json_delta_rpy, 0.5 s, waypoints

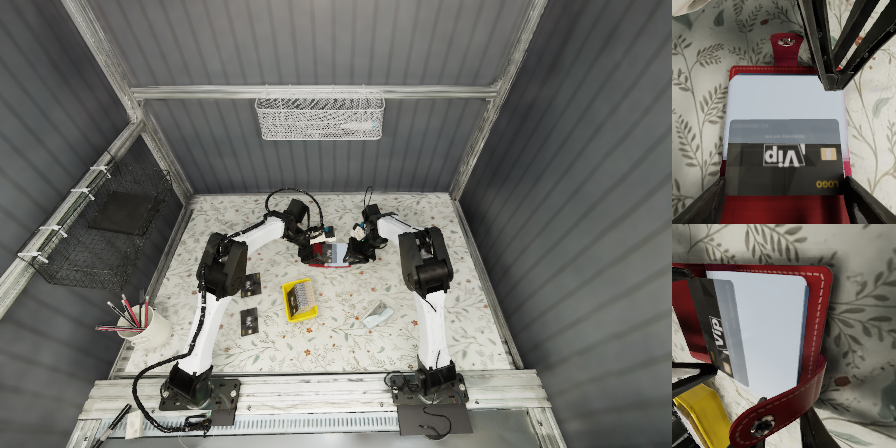R 404 -111 22, -3 55 -83, 0 -83 -56, 20. L 442 -15 25, 0 -62 -78, -100 1 0, 84. Camera -124 -59 886, 63 -1 -78, -2 -100 -1

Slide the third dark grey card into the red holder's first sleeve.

{"right": {"position": {"x": -2.3, "y": 0.4, "z": -6.2}, "rotation": {"roll": -1.3, "pitch": -0.2, "yaw": 1.0}, "grip": 0.22}, "left": {"position": {"x": -2.2, "y": -12.1, "z": -0.7}, "rotation": {"roll": -0.6, "pitch": 0.0, "yaw": -0.3}, "grip": 0.82}}
